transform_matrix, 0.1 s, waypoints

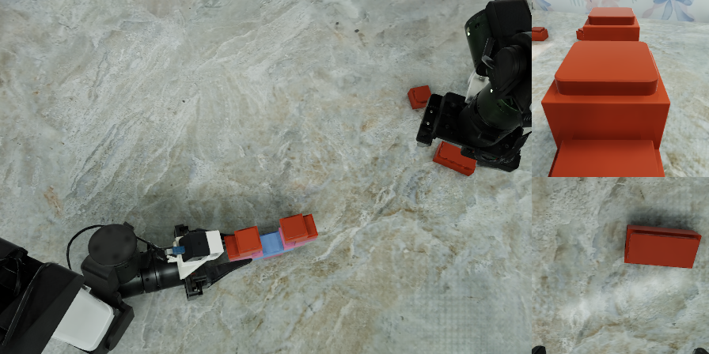R 378 -275 110, 1 1 -100, -38 -92 -1, 83. L 253 37 46, 21 -95 -21, -97 -22 2, 31. Camera 152 2 742, 29 -1 -96, -4 -100 0
right matrix: 0.924 -0.382 0.009 0.378 -0.382 -0.924 0.006 -0.275 0.006 -0.009 -1.000 0.110; gripper: 0.083
left matrix: 0.064 -0.975 0.213 0.253 -0.197 -0.222 -0.955 0.037 0.978 0.019 -0.207 0.046; gripper: 0.031

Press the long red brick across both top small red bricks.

right matrix: 0.912 -0.411 0.005 0.397 -0.411 -0.912 -0.002 -0.314 0.005 0.000 -1.000 0.071; gripper: 0.092
left matrix: 0.063 -0.975 0.215 0.253 -0.194 -0.223 -0.955 0.038 0.979 0.019 -0.203 0.046; gripper: 0.000
